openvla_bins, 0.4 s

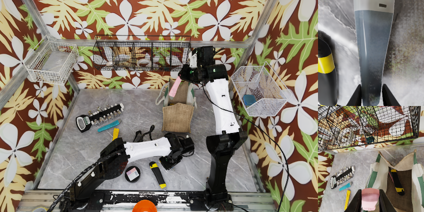R 114 -153 787, -40 -13 91, 88 21 42, 24. L 58 312 847, -1 63 77, 82 -44 37, 28. Camera 886, 0 -63 -78

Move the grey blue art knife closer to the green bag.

128 128 128 129 127 128 0 127 133 134 128 128 128 0
